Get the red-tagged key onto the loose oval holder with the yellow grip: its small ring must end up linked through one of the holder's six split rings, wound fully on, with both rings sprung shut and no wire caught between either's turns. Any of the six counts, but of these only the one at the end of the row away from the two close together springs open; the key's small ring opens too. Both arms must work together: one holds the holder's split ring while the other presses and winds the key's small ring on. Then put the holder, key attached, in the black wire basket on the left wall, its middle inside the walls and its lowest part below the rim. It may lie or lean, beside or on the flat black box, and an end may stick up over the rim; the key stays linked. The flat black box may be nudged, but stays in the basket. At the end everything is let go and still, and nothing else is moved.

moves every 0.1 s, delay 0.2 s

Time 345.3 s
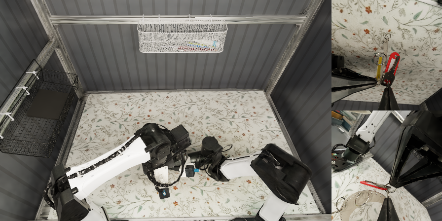C551 R495680325403501477482433572002 L491676323493598516403497477001

R500497501
R500497501
R500497501
R500497501
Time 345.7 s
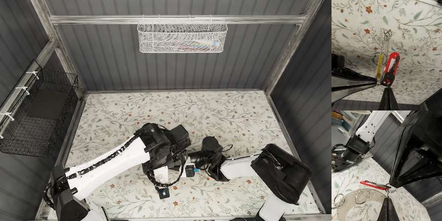C551 R495679325403501477482432572002 L491675323494598516403498477001

R500497501
R500498501
R499498501
R499498501
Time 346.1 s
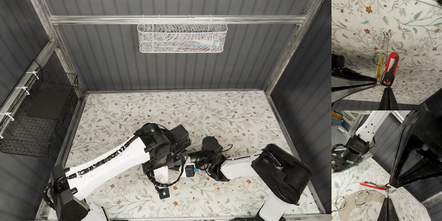C551 R495679325403502477482433572002 L491675323494598516403498477001

R500498501
R500498501
R500498501
R500498501
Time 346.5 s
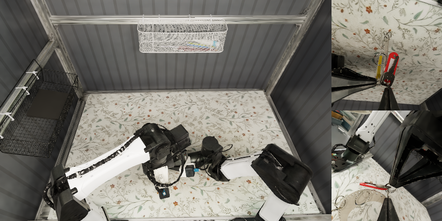C551 R495679325403502477482433572002 L491675323494598516403498477001

R500498501
R500498501
R500498501
R500498501
R501500500493500499499
R502502499485500497499
R502503499478500495499
R502504499474500494499
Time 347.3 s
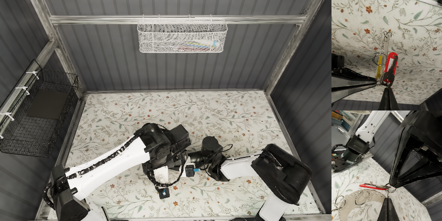C551 R495679325403501477482434573002 L491675323494598516403498476001

R502507499470500492499
R503509499468500491499
R503509498467500491499
R503509497467500491499
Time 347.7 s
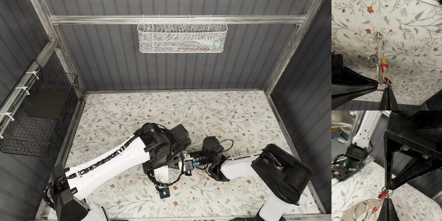C551 R495678325403500478481448583002 L492675323495599516403499476001

R503509497467500491499
R503509496467500491499 L498501500
R503509495467499491499 L498501500
R503508494467499490499 L498501500
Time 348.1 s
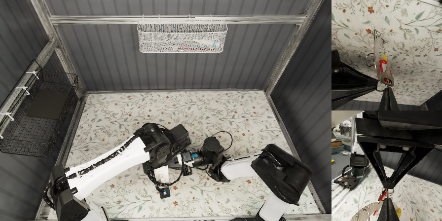C551 R496678325402499478479477595002 L492676323495599516403499476001

R503508494467499490499 L497501500
R503508493467499490499 L497500500
R503507493466499490499 L497500500
R503507492466498490499 L497500499
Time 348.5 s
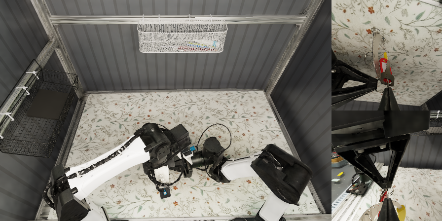C551 R496678325402499479479504598002 L492676323495599516403499476001

R503506492467498490499 L497500499
R503506492467498490499 L497500500
R503505492467498490499 L497500500
R503505491467498490499 L497500500
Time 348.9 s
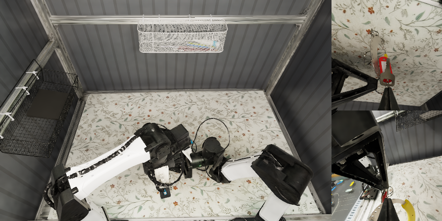C551 R496678325402499479480533592002 L492676323495599516403499476001

R503505491467498490499 L498500500
R504505492467498491499 L498500500
R504505492467498491499
R504504492468497491499 L498499500
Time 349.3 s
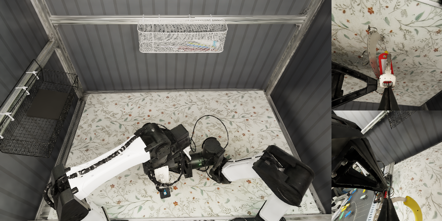C551 R496678324402499480483555582002 L492676323495599515403499476001

R504503491469497491499 L498500500
R504502491469497491499
R504502490468497491499
R504501490468497492499
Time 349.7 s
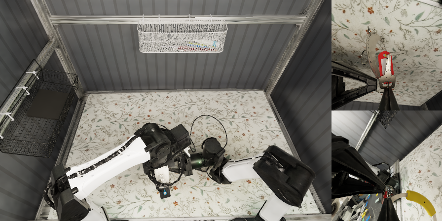C551 R496678324402500480488579560002 L492676323495599515403499476001

R504500490469497492499
R504499490469497492499
R504498490469497493499
R504498491469497493499
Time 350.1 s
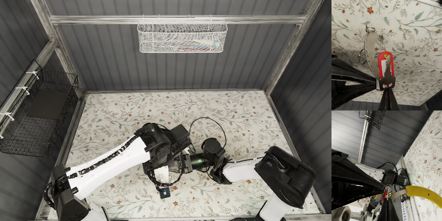C551 R496678324402501481494594535002 L492676323494599516403498476001

R503498492478497495499
R503498492486497497499
R503498492493497498499
R503498492496497499499
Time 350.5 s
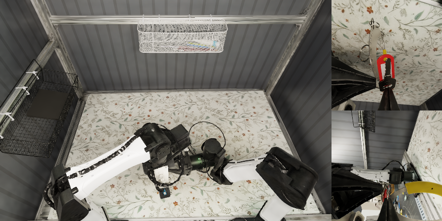C551 R496678323402501481499600510002 L492676323494599516403498476001

R503498492498497500499
R503498492499497500499
R503498493500497500499
R503498493501497501499
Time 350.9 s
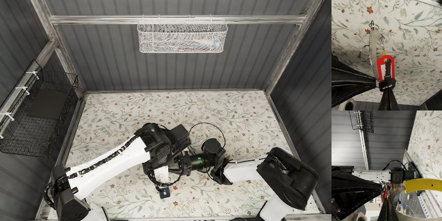C551 R496678323402501481501600505002 L492676323494599516403498476001

R502498495501497501499
R501498495501497501499
R501498496501497501499
R501498496501498501499
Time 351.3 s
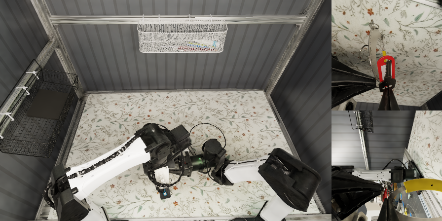C551 R497678322402502480501600504002 L492676322495599515403498477001

R501498497
R501498497
R501499497
R501497497498498500499
R501496497495498500499 L499500502
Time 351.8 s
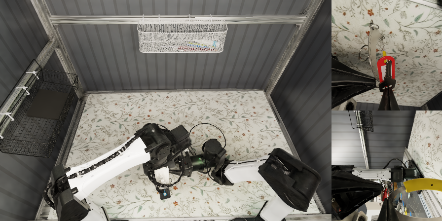C551 R497678322402502480501600504002 L492676322495599515403498477001

R501495497494499499499 L499500502
R500495497493499499499 L499500502
R500495498494499499499 L499501503
R500496498496499499499 L498501503
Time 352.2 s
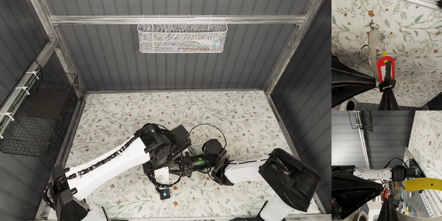C551 R497678322402501479501600501002 L492676322496599514403499477001

R500496499 L498501503
R500496499 L499501503
R499496500 L498501503
R499497500 L498501503
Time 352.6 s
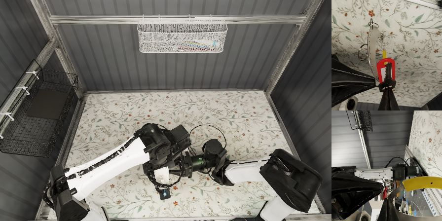C551 R497677321402502479502600497002 L492675322496599515403499477001

R499497500 L498501503
R499497500 L498501503
R499497500 L498501503
R499497500 L498501503
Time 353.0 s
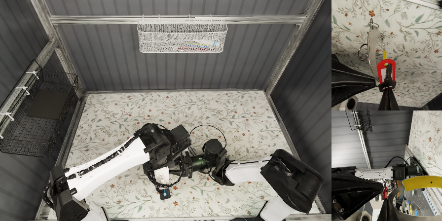C551 R497677321402502479503600496002 L492675322496599515403500477001

R499497500 L498501503
R498498501506500503499 L498501503
R498500503511500504499 L498501503
R498501504515500505499 L498501503
R498502505518500505499 L498501503
R498501504515500505499 L498501503501499501514
R498501504512500504499 L498501503501499501514
R498502505508500503499 L498502502501499502511
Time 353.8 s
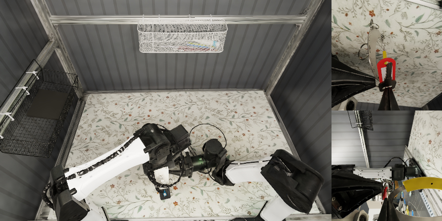C551 R497677321402502479502600501002 L492675322496599515403500477001

R498509514503505499499 L495503496497500503500
R499516519499509496499 L494503493496500503500
R498518521497510495499 L495503493496500503500
R498518521496510495499 L495503493496500502500
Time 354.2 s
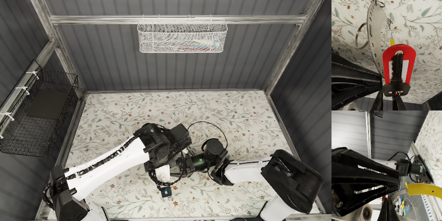C551 R497673317405497469493599514002 L494675325498598519403502477014

R498518518496509495499 L496502494496500502500
R498516516504508498499 L497501495
R499511510513506501499 L499500497
R500507506520503504499 L500499498
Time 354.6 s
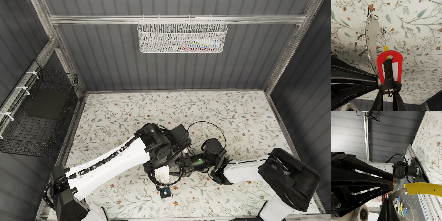C551 R497676319404499473495599514002 L492676324495598517403499477014

R501505504524502505499
R501505504526502506499
R501504503527502507499
R500504504528502507499
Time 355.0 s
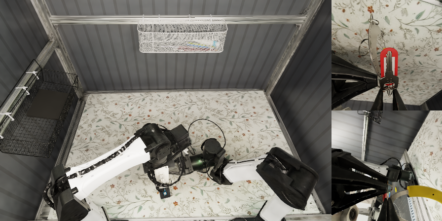C551 R496678321403500475492594532002 L492676323495599516403499477014

R500503504529502507499
R501502503529501508499 L501499501
R501501503529501508499 L501498502
R501501503529500508499 L501499502
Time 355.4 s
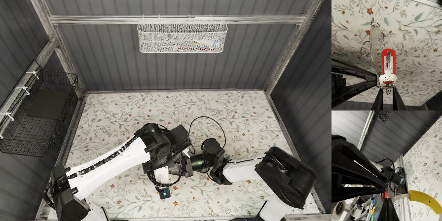C551 R496679321403501476487582556002 L492676323495599515403498477014

R500500502529500508499 L501499502
R500500502530500508499 L501499502
R500499502530500508499 L501499502
R500499502530500509499 L501499501
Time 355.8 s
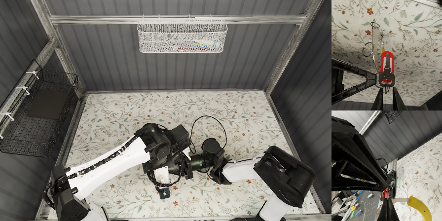C551 R496680322403502477483563576002 L492676323495599515403498477014

R500498503529500508499 L501499501
R499498503529500508499 L502499501
R499497503529499508499 L501499501
R499498503529499508499 L501499501
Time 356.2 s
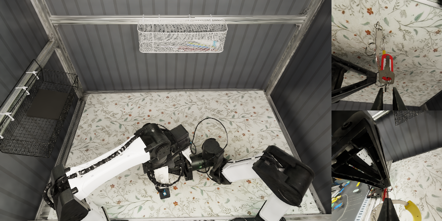C551 R496680323403502478480538590002 L492676323495599515403498476014

R500499503529499508499 L501499501
R500500502528499508499
R500499501528499508499
R500497501528499508499
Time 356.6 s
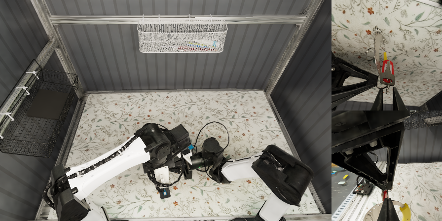C551 R496680324402501478478510597002 L492676323495599515403499476014

R500496501529498508499
R500496501529498508499
R500497501529498507499
R500499500528498507499
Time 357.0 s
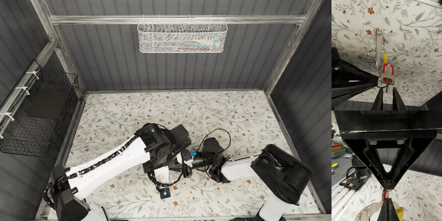C551 R496680325402501479479481596002 L492676323495599515403499476014

R500499499527498507499
R500500499526498506499
R500500500526498506499
R500499500527498506499
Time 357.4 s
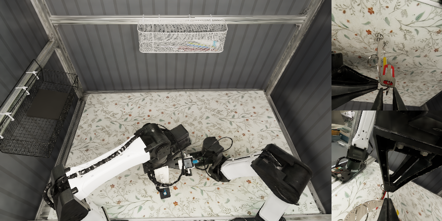C551 R496679325402500478481452586002 L492676323495599515403499476014

R501500500526499506499
R500500499526498506499
R501500499526498506499
R501499499526498506499
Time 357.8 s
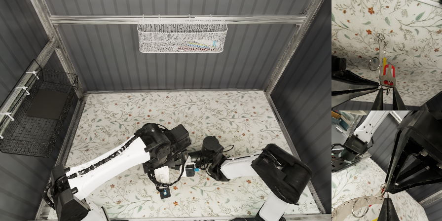C551 R495678326402500478485429569002 L492676323495599516403499476014

R501499499526499506499
R500499499526499505499
R500499499526499506499
R500498499526499506499
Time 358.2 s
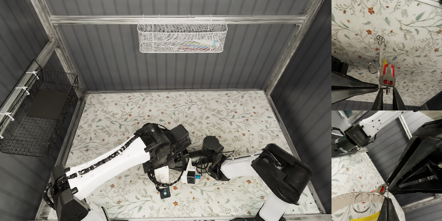C551 R495678326402500478490412546002 L492676323495599516403499476014

R501496499526498506499
R501496499518498504499
R501497499511498502499
R501497498504498501499
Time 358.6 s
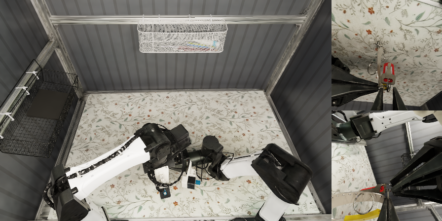C551 R495678327402501478495402521002 L492676323495599516403499476014

R501497497
R501496497
R501496497
R501497497
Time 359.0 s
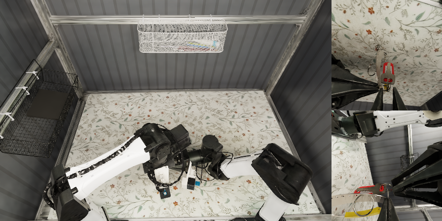C551 R495678327402501478496401514002 L492676323495599516403499476014

R501497498
R501497499
R501497499
R501497500
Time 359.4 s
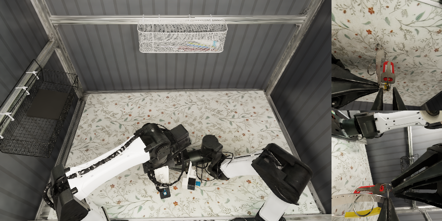C551 R495678326403501477496401514002 L492676323495599516403499476014

hold
hold
hold
hold
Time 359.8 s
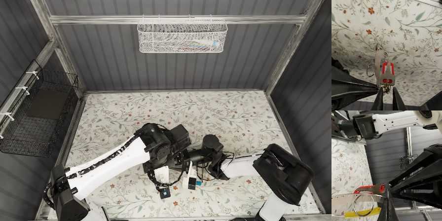C551 R495677326403501476496401515002 L492676323495599516403499476014

hold
L501500498
L502501496
L501501497
L500501498
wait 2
